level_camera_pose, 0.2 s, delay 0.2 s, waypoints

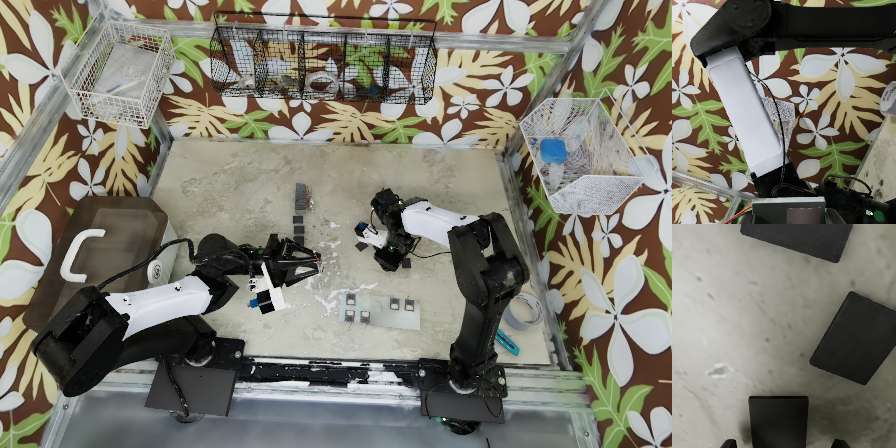R 163 906 436, 0 100 1, 59 -1 81, 41. L -29 653 312, 98 -17 -9, 13 95 -28, 28. Camera 926, 1 85 52, 100 -2 0
R541727359500600501559499581041 L493663328598483491513595472028

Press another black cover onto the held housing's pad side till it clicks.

R539729360500600500559500581040 L493663328598483491514595472015
